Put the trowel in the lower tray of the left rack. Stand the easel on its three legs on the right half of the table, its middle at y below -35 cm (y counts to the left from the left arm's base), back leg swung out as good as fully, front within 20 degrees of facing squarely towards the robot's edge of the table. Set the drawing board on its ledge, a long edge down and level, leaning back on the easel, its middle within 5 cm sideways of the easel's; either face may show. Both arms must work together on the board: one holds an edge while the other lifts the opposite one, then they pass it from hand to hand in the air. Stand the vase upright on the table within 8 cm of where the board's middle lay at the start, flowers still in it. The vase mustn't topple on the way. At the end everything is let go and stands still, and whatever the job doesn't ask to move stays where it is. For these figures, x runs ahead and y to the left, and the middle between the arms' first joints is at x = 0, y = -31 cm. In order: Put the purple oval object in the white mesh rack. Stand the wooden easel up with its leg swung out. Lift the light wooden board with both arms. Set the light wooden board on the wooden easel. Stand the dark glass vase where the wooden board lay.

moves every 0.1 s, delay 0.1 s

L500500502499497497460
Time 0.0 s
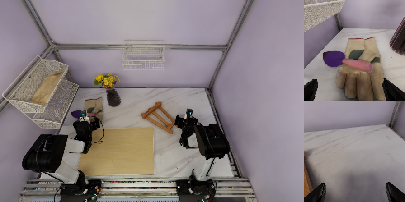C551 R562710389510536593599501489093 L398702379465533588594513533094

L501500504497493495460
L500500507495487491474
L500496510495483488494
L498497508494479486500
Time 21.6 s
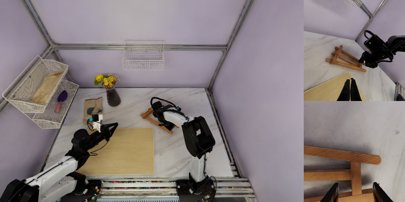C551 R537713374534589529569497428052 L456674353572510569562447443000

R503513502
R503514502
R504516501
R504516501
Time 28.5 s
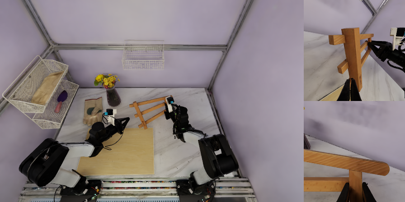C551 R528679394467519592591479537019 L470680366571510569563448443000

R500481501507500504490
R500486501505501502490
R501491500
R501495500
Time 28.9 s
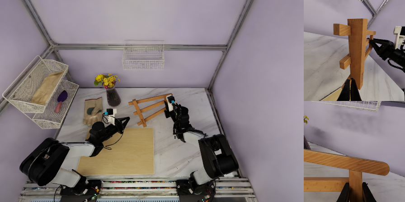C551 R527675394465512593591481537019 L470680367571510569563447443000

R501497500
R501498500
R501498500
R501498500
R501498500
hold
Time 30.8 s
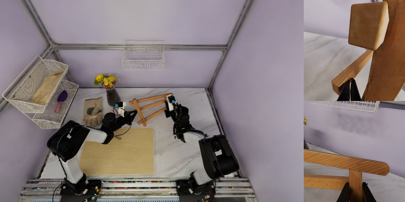C551 R528674394466511593591480535019 L480687383573512568562446443000

L504514533
L508513533
L511513533
L511515533
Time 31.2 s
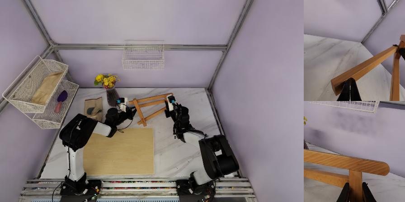C551 R528674394467512594591480535019 L480692396572511568561445443000

L511517533
L511520532
L507519522497501502500
L506519517496501502500
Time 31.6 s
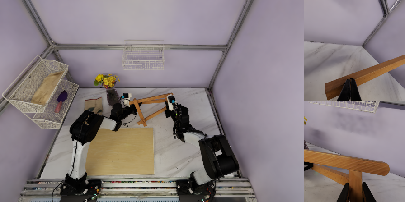C551 R528674394467512594591480535019 L485694407573507568560446441000

L506518514496501502500
L507517515496501502500
L506518513496501502500
L504517508496501503500
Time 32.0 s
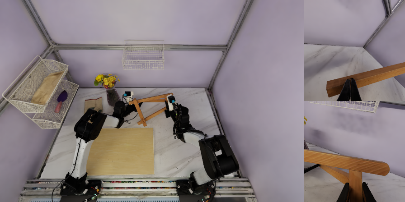C551 R528674394467512594591480535019 L488696414573506568560447440000

L504517506496501503500
L504516505496501503500
L505516506496501502500
L505516506496501502500
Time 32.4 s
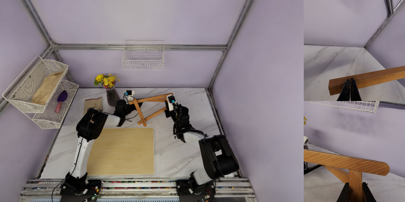C551 R528674394467512594591480535019 L490697417573507568560447440000

L504516506496501502500
L503516505496500502500
L502515502496500502500
R498499500 L501515500496500503500
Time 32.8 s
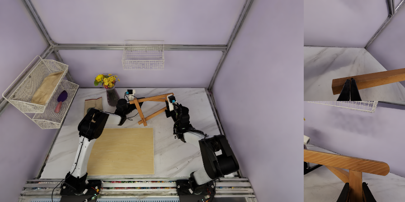C551 R529674395468512594592480534019 L491697419573506568560447440000

R497499499 L501514499496501503500
R497499499 L501514499496501502500
R497499499 L501514499496501502500
R497499499 L501514499496501502500
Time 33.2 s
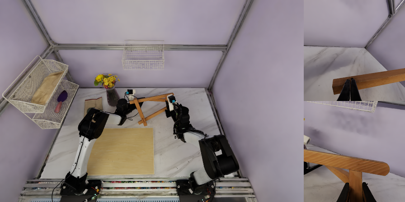C551 R529674395468512594592480534019 L491698420573507568560447440000

R497499499 L501514499496500502500
R497499499 L500512499497500502500
R497499499 L500508499
R497499499 L500504499
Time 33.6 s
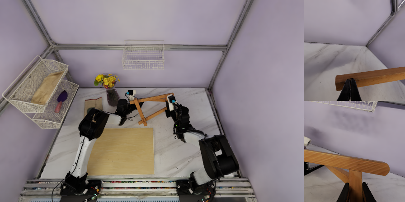C551 R529674395468512594592479533019 L491700420573509567560446442000

R497498499 L500502499
R497498499 L500502499
R497498499 L500502499
R497498499 L500502499
R497498499
R497498500
R497499499
R497498500
R497499499
R498498500
R497498500
R497499500
R498498500
R498498500
R498499500
R498499499
R498499499
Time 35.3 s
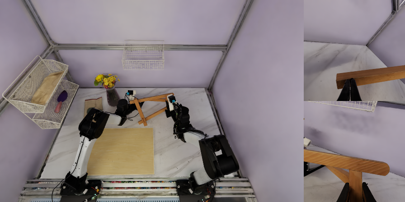C551 R529674395468512594592480533019 L491701419573510567561446442000

R498499499
R498499499
R500498503501497497490 L491499491
R503496506502495492490 L481498483
R506495509503493488490 L471495475499500501500
R514499513503496482490 L467475475503500499500
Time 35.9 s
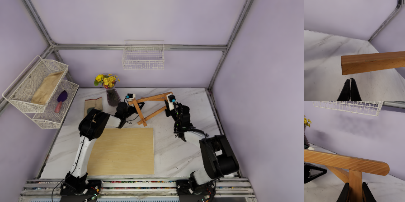C551 R527672395463510592590480539019 L489707416573515567562445444000

R527509517502503478490 L464451480509499497500
R534517520501507475490 L464441483511499497500
R534524521499508474490 L465447481510499498500
R534529521497508474490 L467456479508499499500
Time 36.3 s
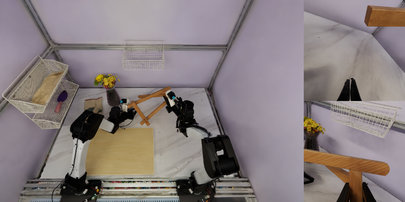C551 R524663396448504585580468550019 L478711405572524566565442450000

R534531522496508474490 L466464477505499501500
R535532523496508473490 L466468477503499502500
R535532523496509474490 L466470478502498503500
R535533523496509473490 L466474477500498505500
